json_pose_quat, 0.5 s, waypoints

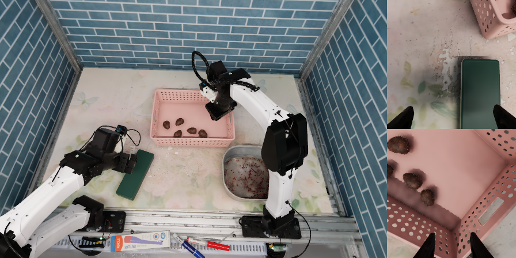R 384 -113 136, 18 7 -98, 61 -79 6, 41. L 213 231 90, 51 -13 -85, -26 -96 -1, 92. Camera -143 -18 877, 53 -1 -85, 3 -100 2
{"right": {"position": [0.384, -0.113, 0.136], "rotation": [0.003, -0.940, -0.327, -0.099], "gripper": 0.041}, "left": {"position": [0.213, 0.231, 0.090], "rotation": [0.031, 0.954, -0.129, 0.270], "gripper": 0.092}}

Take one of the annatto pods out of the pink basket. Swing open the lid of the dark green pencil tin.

{"right": {"position": [0.372, -0.060, 0.082], "rotation": [-0.003, -0.916, -0.400, 0.012], "gripper": 0.040}, "left": {"position": [0.181, 0.199, 0.086], "rotation": [0.036, 0.962, -0.143, 0.229]}}
